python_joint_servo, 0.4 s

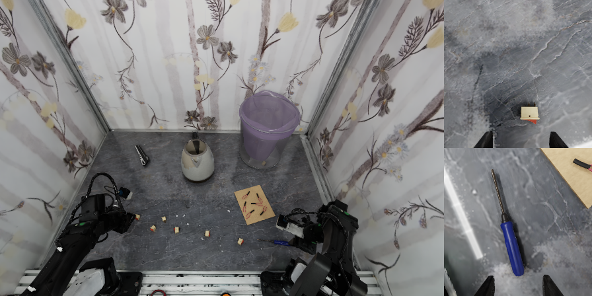R joints -38 62 34 -67 -21 -106, 136 -329 74, 16 34 -93, 92 -38 2, 40. L joints 11 49 20 -27 16 23, 224 299 64, 56 -17 -81, -32 -95 -3, 44. Camera -114 -52 864, 65 -2 -76, 0 -100 2
right.servo_j([-0.656, 1.076, 0.598, -1.169, -0.372, -1.847])
right.gripper.move(0.040)
left.servo_j([0.191, 0.856, 0.342, -0.474, 0.273, 0.408])
left.gripper.move(0.044)

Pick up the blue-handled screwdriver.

right.servo_j([-0.658, 1.114, 0.590, -1.178, -0.413, -1.887])
left.servo_j([0.195, 0.841, 0.324, -0.515, 0.303, 0.427])
left.gripper.move(0.043)
